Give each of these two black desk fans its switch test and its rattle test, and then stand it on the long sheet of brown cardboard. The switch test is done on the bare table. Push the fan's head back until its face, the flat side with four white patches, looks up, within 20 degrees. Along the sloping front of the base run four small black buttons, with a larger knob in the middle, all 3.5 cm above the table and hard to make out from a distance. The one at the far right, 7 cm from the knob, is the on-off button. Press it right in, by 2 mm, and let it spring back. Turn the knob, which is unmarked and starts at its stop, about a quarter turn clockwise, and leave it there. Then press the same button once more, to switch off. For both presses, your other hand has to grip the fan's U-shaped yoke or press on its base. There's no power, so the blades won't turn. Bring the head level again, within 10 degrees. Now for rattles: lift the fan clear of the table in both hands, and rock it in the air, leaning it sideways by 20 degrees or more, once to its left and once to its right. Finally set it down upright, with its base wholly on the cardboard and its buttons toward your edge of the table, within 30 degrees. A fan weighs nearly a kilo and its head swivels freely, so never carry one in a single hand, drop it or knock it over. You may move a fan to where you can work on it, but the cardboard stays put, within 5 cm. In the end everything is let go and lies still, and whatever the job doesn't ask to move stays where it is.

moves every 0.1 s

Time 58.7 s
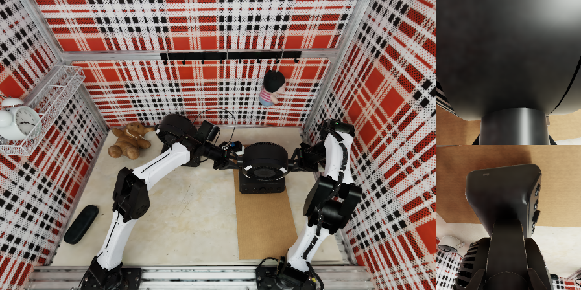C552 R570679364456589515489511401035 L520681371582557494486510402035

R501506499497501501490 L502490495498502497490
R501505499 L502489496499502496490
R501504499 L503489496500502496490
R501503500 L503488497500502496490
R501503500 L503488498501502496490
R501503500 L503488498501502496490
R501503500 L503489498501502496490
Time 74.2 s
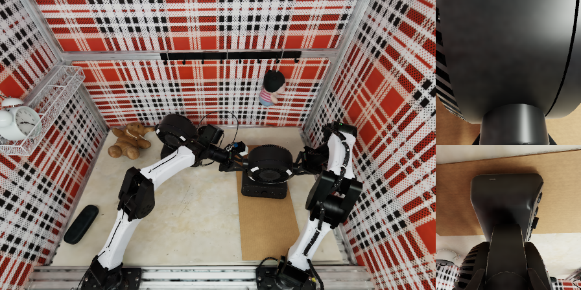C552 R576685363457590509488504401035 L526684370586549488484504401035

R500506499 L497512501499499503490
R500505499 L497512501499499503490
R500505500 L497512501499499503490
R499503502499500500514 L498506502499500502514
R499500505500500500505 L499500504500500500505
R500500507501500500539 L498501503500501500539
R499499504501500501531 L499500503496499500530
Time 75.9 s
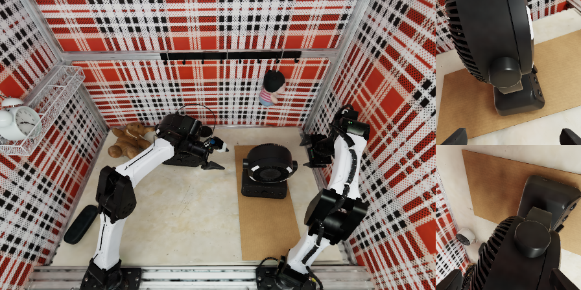C552 R578664369471587540510544411073 L504672371587549489476522405073

R465452525529465487500 L437474522505493499500
R463452523530465486500 L438474521505493499500
R461454522531465486500 L438476521505493499506
R459454522531464485500 L438477520504493499506
R455456523532463485500 L437478521504492498507
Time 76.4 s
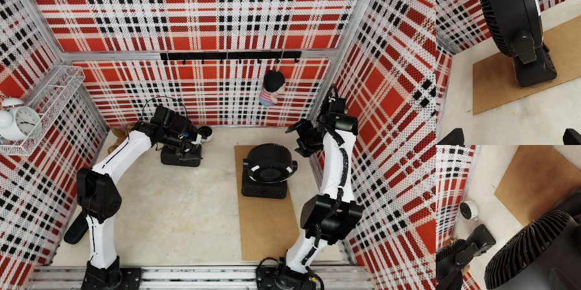C552 R565653378468579552551561439073 L482665379588548499479536409079

R452459524532463486500 L437478521504491497500
R448465523532462487500 L437476523504490497505
R445469523532462487500 L437476522504490497500
R441476523532461488500 L437480524503490497505
R438482522532461489500 L437483525503490497500
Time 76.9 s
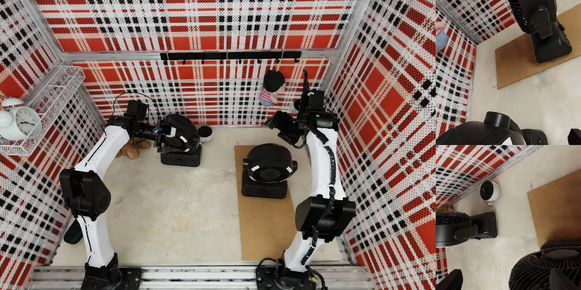C552 R546648387456569558578561487073 L460659388589544511487549414087

R435489521532461490500 L437492526501489498505
R433494521532461490500 L438503528498488498500
R431500521532461491500 L439517530494488499505
R430506522532461492500 L439526532492488500500
R431516522532461492500 L442532532491487501500
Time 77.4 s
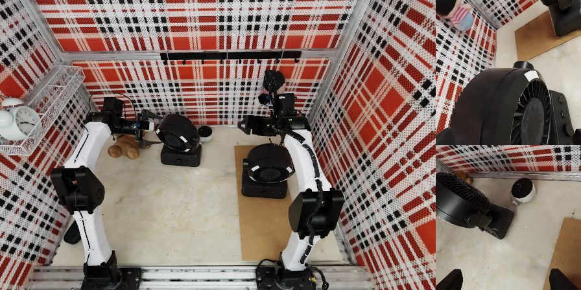C552 R522652394439558554579546540073 L439659398587543523494557418094

R432522520532461493500 L444535530490487501500
R433524518534462494500 L449539528488488501500
R433523515535463495500 L451542528488488501500
R434526513535465496500 L458543525487488501500
R436529511534467497500 L464542522487488502500
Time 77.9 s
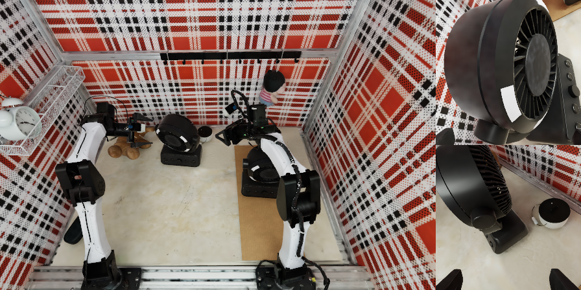C552 R498668400425550543558519579073 L425672408585545528498555416094

R440539506526472499500 L475536518487489502500
R444548502518475500500 L483533515488490501500
R461531499512482501500 L485525511489490501500
R476512498509488502500 L485520509489491500500
R488493498507492503500 L485517507488491500500
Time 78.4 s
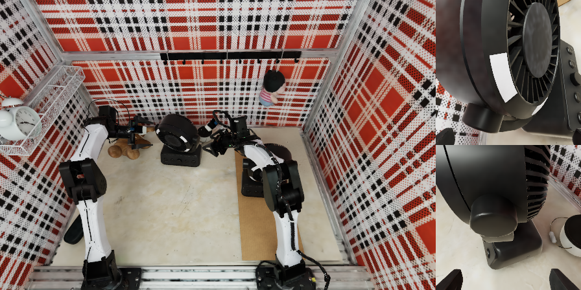C552 R484685401419548534541505591073 L424678411584547529498554416094

R491487498506493504500 L485516506488491500500
R491489497504494504500 L486515506488491500500
R492489497504494504500 L486514506488491500500
R493491497503495503500 L487512505489491499500
R494493498502496502500 L488507503490492499500
